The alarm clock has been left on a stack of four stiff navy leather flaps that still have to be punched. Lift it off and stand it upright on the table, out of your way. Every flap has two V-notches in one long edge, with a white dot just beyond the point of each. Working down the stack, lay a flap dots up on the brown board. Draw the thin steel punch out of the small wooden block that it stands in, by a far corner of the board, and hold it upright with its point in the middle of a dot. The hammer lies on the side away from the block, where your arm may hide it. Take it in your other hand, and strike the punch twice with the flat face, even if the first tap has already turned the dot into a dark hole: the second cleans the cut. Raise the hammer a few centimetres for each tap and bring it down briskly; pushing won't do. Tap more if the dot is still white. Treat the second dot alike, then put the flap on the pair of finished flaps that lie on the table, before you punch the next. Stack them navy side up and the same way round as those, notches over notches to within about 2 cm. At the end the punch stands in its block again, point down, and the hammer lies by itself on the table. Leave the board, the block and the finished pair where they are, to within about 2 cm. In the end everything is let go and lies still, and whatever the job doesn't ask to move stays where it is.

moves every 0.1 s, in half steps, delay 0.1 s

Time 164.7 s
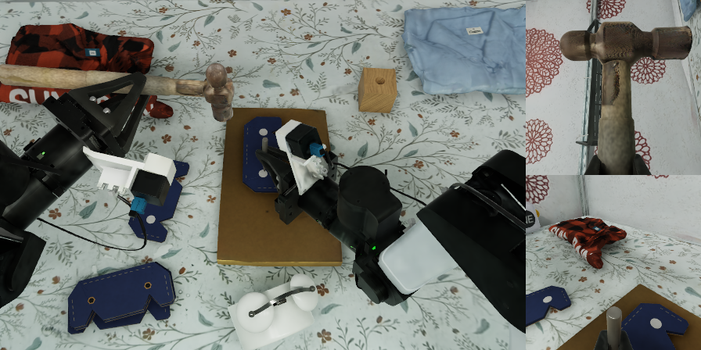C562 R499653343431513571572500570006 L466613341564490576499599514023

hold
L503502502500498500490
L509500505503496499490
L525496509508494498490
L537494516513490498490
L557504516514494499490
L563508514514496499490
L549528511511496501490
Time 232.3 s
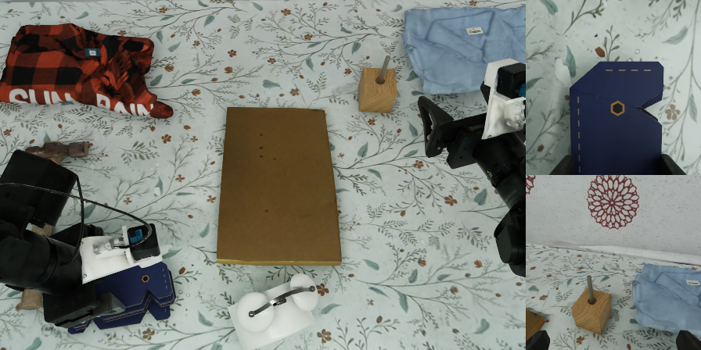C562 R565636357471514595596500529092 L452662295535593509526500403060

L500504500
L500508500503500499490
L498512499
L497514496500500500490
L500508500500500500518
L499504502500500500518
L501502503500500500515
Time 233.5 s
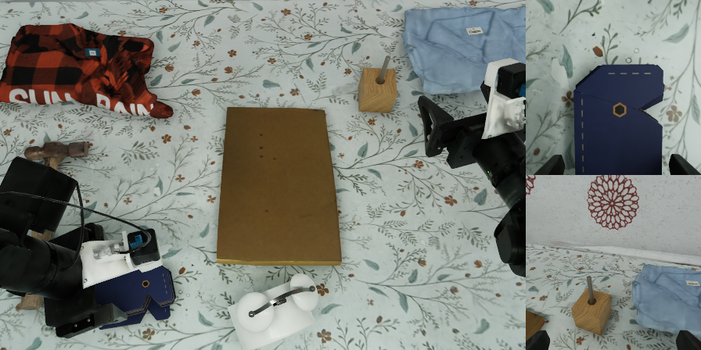C562 R565636357471513595596500529092 L452663295536593511525502403077

L490424517498482499505
L483418534495466497505
L471410564493442492509
L461406582492426489506
L462416580494430490508
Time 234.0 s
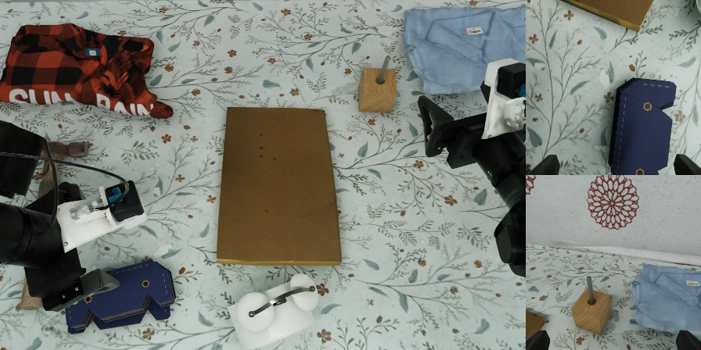C562 R565636357471513595596500529092 L450646304537590522541505409085

L466424573496438491505
L475454545494454494500
L475478528492464498500
L480498512490476501500
L484502507492484502500
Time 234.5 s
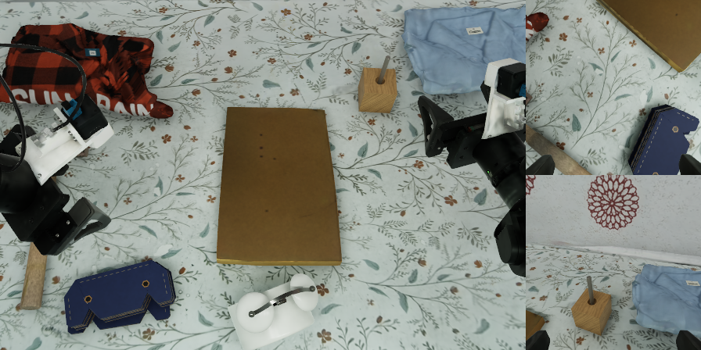C562 R565636357471513595596500529092 L447634315535588533566502424091

L486498508495488504500
L489496508497490505500
L489496508497492505500
L489496508497492505500
L492498507498494503500
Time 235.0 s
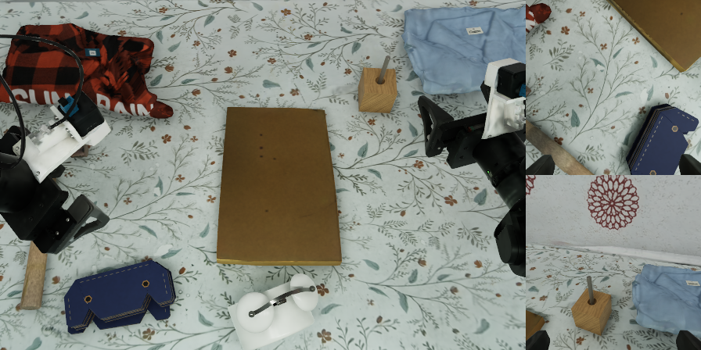C562 R565636357471513595596500529092 L446635315534589532568500427091

L494500503
L495502502
hold
hold
hold
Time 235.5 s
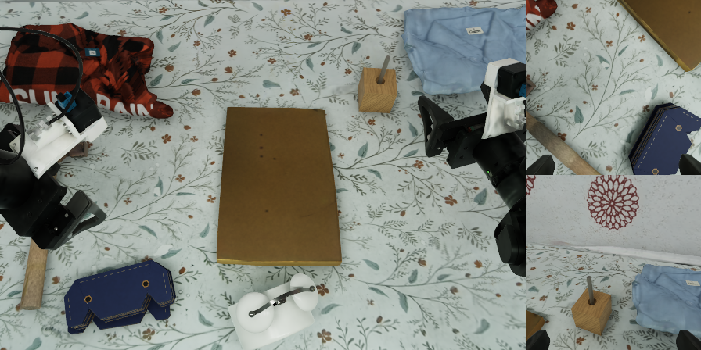C562 R565636357471513595596500529092 L445635316532589532570500429091

hold
hold
hold
hold
hold
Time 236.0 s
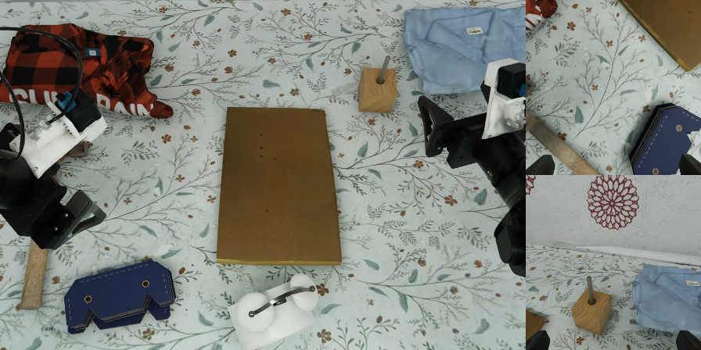C562 R565636357471513595596500529092 L445635316532589532570500429091

hold
hold
hold
hold
hold
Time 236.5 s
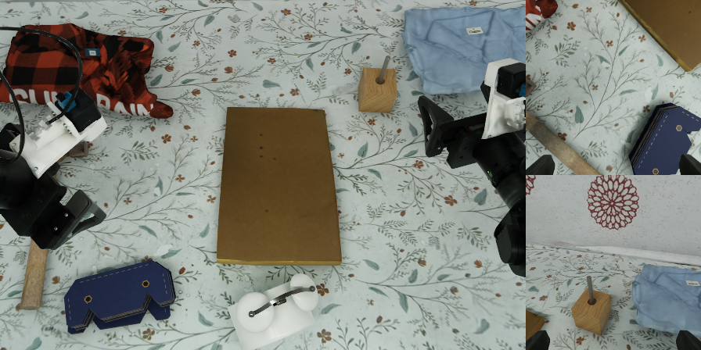C562 R565636357471513595596500529092 L445635316532589532570500429091

hold
hold
hold
hold
hold
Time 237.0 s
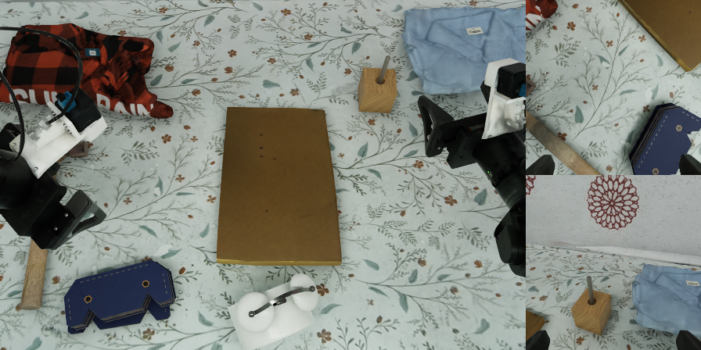C562 R565636357471513595596500529092 L445635316532589532570500429091

done
